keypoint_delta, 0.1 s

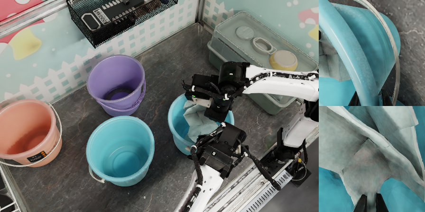R 195 798 446, 3 99 12, 45 -12 88, 9. L 147 793 327, -2 83 56, 4 56 -82, 17. Camera 962, 0 86 52, 100 0 0

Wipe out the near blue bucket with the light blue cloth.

R510480481504499517496500501 L499499499496495506497512484
